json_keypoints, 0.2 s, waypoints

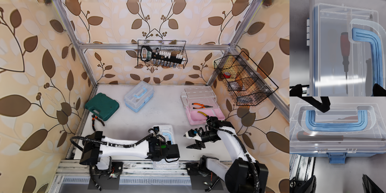R 130 -199 131, -2 76 -65, 100 1 -1, 62. L 98 -26 143, 47 -18 -87, 2 -98 22, 92. Camera -130 60 882, 64 1 -77, 1 -100 0
{"right": {"points": [131.5, -290.5, 208.3, 88.8, -199.5, 131.0, 170.4, -198.3, 130.4]}, "left": {"points": [42.0, -3.7, 246.6, 98.9, -80.6, 154.9, 96.9, 29.0, 130.6]}}

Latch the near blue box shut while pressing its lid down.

{"right": {"points": [131.4, -290.4, 208.4, 88.6, -199.6, 131.0, 170.5, -198.3, 130.5]}, "left": {"points": [47.4, -6.3, 227.1, 104.1, -80.9, 133.2, 102.2, 29.9, 111.9]}}
